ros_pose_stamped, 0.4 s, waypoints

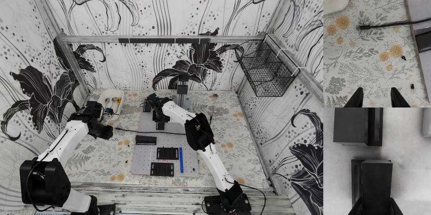R 482 -42 37, 35 -4 -94, -12 -99 0, 29. L 334 249 146, 32 -12 -94, -37 -93 -1, 38. Camera -128 -11 869, 65 -3 -76, -7 -100 -2
right_pose: {position: {x: 0.4823, y: -0.0417, z: 0.0365}, orientation: {x: 0.982, y: -0.060, z: 0.179, w: 0.009}}
right_gripper: {position: 0.0293}
left_pose: {position: {x: 0.3341, y: 0.2490, z: 0.1457}, orientation: {x: 0.967, y: -0.189, z: 0.171, w: 0.029}}
left_gripper: {position: 0.0383}

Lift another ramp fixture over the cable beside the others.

right_pose: {position: {x: 0.4821, y: -0.0418, z: 0.0350}, orientation: {x: 0.982, y: -0.060, z: 0.177, w: 0.010}}
right_gripper: {position: 0.0259}
left_pose: {position: {x: 0.3340, y: 0.2490, z: 0.1457}, orientation: {x: 0.967, y: -0.189, z: 0.171, w: 0.029}}
left_gripper: {position: 0.0382}
